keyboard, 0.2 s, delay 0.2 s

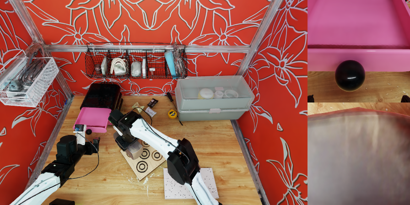R -132 751 381, -15 98 13, 71 1 70, 65. L -334 736 399, 5 52 85, 100 -1 -6, 92. Camera 877, 0 75 66, 100 1 0

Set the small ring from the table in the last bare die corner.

R> x41 L> f1
